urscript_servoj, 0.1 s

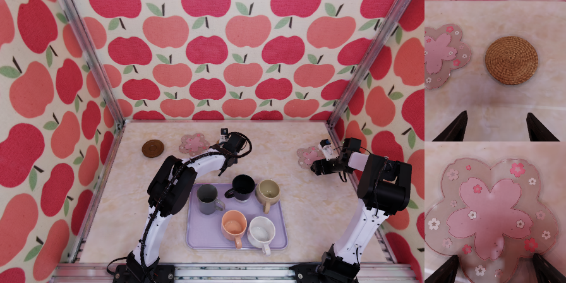R joints -22 118 72 -18 -17 -31, 445 -432 14, 49 11 -86, 22 -97 0, 85. L joints -38 126 94 -23 -27 -32, 474 28 74, 68 3 -74, 4 -100 -1, 68. Camera -128 77 882, 64 0 -77, 0 -100 0
servoj([-0.3822, 2.0638, 1.2538, -0.3085, -0.2963, -0.5436]) # right
rq_move(22) # right
servoj([-0.6603, 2.2009, 1.6320, -0.3943, -0.4636, -0.5618]) # left
rq_move(70) # left

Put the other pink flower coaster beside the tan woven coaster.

servoj([-0.3565, 2.0899, 1.2671, -0.3368, -0.2647, -0.5188]) # right
rq_move(23) # right
rq_move(72) # left
